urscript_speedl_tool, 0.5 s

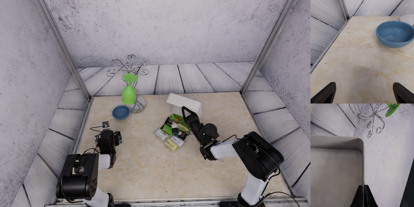R 134 664 543, -44 -20 87, -26 -90 -34, 2. L -292 822 496, -31 46 83, 95 12 29, 86. Camera 898, -2 75 66, 100 2 0

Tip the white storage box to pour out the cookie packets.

speedl(in_tool([-0.119, -0.019, 0.040, 0.36, -0.16, 0.45]), a=5) # right
rq_move(255) # right
speedl(in_tool([0.000, 0.000, 0.000, 0.00, 0.00, 0.00]), a=5) # left
rq_move(0) # left
